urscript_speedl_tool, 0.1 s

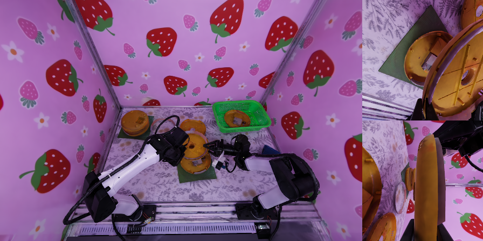R 134 707 402, -98 8 18, -8 -100 4, 24. L -4 696 341, 28 92 28, 56 -39 73, 4. Camera 874, 0 77 64, 100 0 0

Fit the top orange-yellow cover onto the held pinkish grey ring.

speedl(in_tool([0.000, 0.000, 0.000, 0.00, 0.00, 0.00]), a=5) # right
rq_move(192) # right
speedl(in_tool([0.000, 0.000, 0.000, 0.00, 0.01, -0.02]), a=5) # left
rq_move(255) # left
